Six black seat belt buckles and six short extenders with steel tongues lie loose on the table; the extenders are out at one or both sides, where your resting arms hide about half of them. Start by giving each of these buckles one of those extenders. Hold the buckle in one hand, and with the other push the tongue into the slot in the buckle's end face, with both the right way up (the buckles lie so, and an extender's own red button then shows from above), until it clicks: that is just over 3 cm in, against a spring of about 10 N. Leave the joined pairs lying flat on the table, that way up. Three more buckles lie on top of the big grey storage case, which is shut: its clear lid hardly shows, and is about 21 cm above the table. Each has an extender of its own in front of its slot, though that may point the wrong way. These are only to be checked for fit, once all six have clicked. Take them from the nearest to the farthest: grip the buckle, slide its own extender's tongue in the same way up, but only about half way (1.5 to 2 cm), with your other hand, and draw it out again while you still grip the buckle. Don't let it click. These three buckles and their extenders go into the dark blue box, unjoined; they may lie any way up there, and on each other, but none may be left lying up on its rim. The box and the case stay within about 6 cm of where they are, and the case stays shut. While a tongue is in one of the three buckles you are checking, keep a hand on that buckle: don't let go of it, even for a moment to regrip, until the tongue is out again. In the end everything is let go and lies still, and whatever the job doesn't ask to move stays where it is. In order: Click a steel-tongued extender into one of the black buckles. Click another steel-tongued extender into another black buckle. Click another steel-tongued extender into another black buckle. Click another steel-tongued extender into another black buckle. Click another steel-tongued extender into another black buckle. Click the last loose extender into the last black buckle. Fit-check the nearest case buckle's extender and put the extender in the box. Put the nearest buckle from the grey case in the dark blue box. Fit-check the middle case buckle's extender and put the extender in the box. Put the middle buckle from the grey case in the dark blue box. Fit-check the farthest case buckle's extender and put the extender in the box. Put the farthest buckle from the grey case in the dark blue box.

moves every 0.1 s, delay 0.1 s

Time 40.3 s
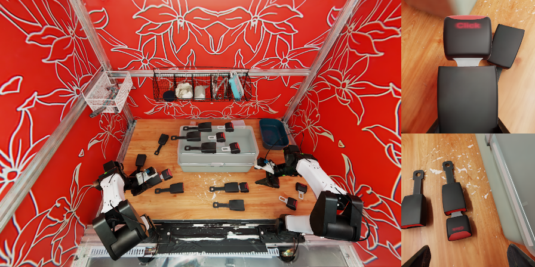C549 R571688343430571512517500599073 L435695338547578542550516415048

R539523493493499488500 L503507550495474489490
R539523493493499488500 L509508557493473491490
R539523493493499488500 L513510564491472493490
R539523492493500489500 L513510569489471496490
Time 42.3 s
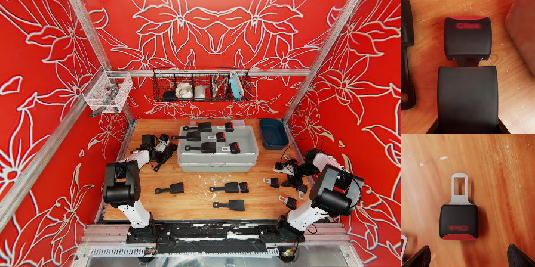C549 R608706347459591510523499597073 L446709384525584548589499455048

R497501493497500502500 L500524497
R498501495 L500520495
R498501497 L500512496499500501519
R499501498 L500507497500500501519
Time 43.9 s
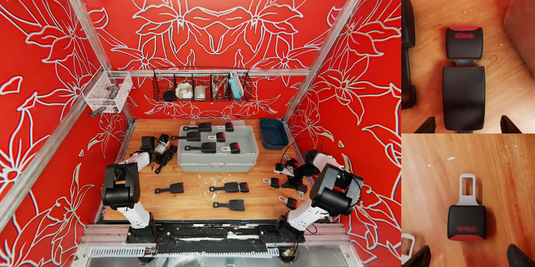C549 R607706345458590508523502597073 L446705382524581553589502455065

L483489526514492494500
L483499539518490492500
L483500553524490490500
L482497560527491489500
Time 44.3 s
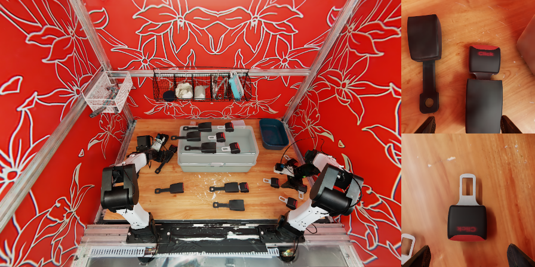C549 R607706345458590508523502597073 L441704388523575562593502463065

L480486565531492489500
L480475567533493490500
L484474555528495492500
L488474543523497494500
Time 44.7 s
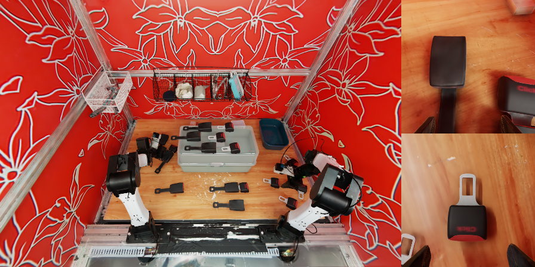C549 R607706345458590508523502597073 L436710404524558578596498472065

L492475528518499497500
L494477519513499498500
L495481514510500499500
L495484511508500500500
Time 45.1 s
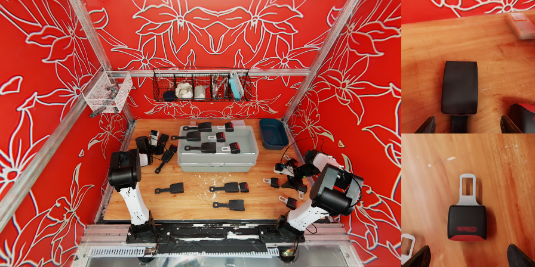C549 R607706345458590508523502597073 L435707409524549584596498473065

L495487510507500500500
L494488509506500500500
L495490508505500500500
L496493506503500501500
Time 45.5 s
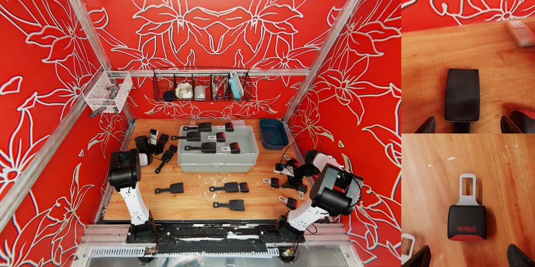C549 R607706345458590508523502597073 L434705410524546585596499473065

L499497503
hold
L501502499
L501502499
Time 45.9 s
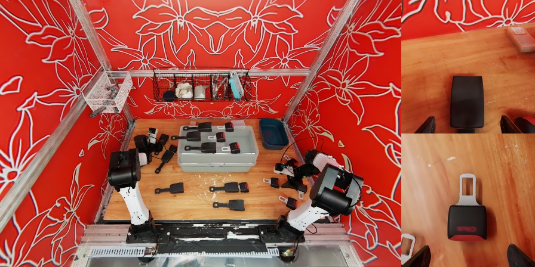C549 R607706345458590508523502597073 L434703412524544587596499473065

hold
hold
hold
L500502499
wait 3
R495509501500501500500 L501508503
R490519500 L502515507
R487527501 L502520511
R488529506 L502519514501500500500
R492522510502502499500 L503514516503501500500
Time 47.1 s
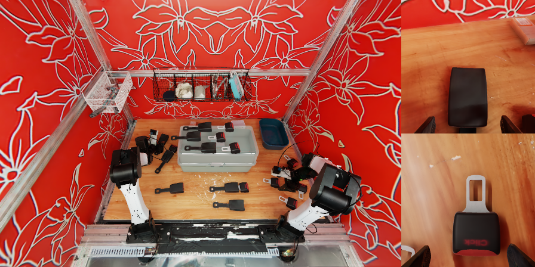C549 R604713343457590506523505597074 L434711413525547585596498473065

R496515511503502498500 L504510518504501501500
R499507510503502498500 L504506516504501501500
R499503508503501499500 L505504513504500501500
R499501505501501500460 L504499509504500501500
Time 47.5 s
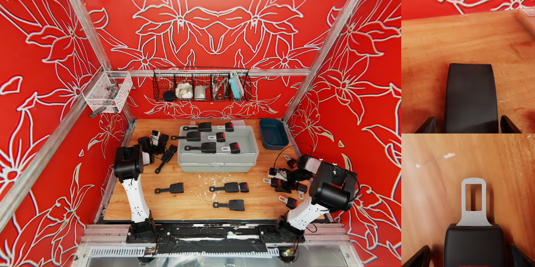C549 R603717344458591508524503597074 L434716417525547585596498472065

R498500503501501500460 L502496507504500501500
R497500502500501500460 L501495505503499500500
R497500502500500500460 L501494505
R498500502500500500460 L501495504
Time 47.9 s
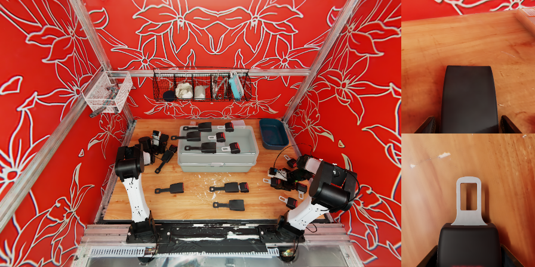C549 R603717345458590509525502597053 L435717418526546585596499472065

R498500501500500500460 L501496504
L501497503502500500460
L501498502501500500460
L500499501500500500460
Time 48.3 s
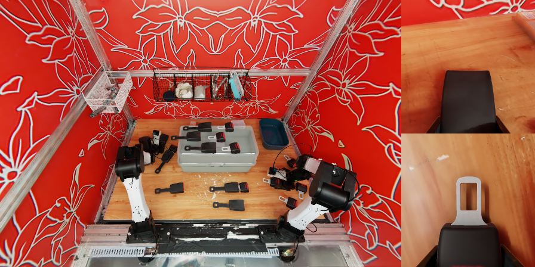C549 R603717346458590509525502597053 L435716418525544586596500472049

L500499501500500500460
L500500501500500500460
R501490501503500499490
R503481503505500497490
R503473503506500497490 L500480502503500500490
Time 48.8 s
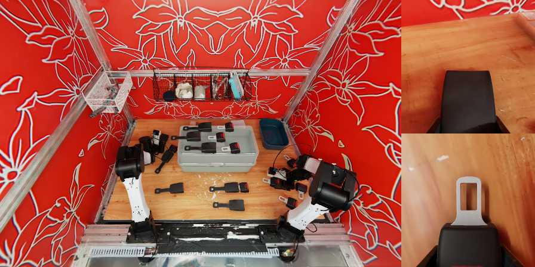C549 R603717346459591510525501597053 L435716419525544586596500472049

R503467502506500497490 L499461505505500501490
R501465496503499498490 L499450500505500501490
R499464493 L499439494505501502490
R491465491501498500490 L496435477507503505490
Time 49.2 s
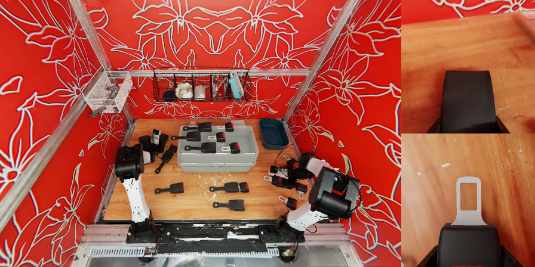C549 R603709346461591514525496597053 L435712418525546585596499473049

R484466490501497500490 L493442459508505509490
R475468491501495501490 L492458439507508512490
R471468494501495502490 L490470431506510514490
R466469496501494502490 L495474430506513514490
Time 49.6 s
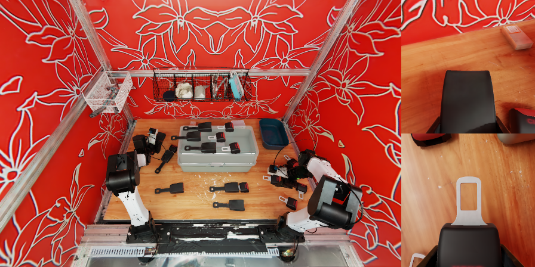C549 R596702343460591511519496598053 L433699402524545586595507470049

R462469499501494503490 L503472432508516513490
R458469499501494504490 L514471433510519511490
R458469500501495504490 L522474433510521508490
R458469500501496504490 L530479432508524505490
